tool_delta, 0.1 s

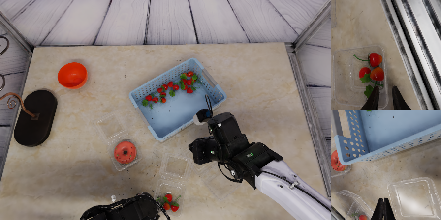R 89 665 139, -50 83 26, 86 43 27, 0. L -22 722 -51, 53 85 6, -30 25 -92, 18. Camera 761, 0 93 37, 100 0 0

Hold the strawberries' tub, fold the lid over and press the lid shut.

R500500500 L500503507504498494499
